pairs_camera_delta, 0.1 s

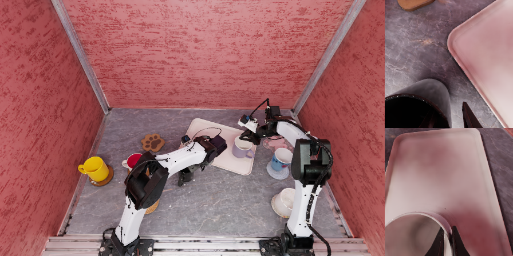R 252 46 999, -67 25 70, 40 -68 62, 12. L -3 154 916, -29 23 93, 82 -44 37, 33. Camera 883, 1 -63 -77

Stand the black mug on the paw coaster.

R: position x=+3 y=+1 z=-1 rotation rx=+0.5 ry=+0.7 rz=-0.7 grip=+29 | L: position x=-3 y=+4 z=+4 rotation rx=-1.0 ry=+0.2 rz=+0.3 grip=-33
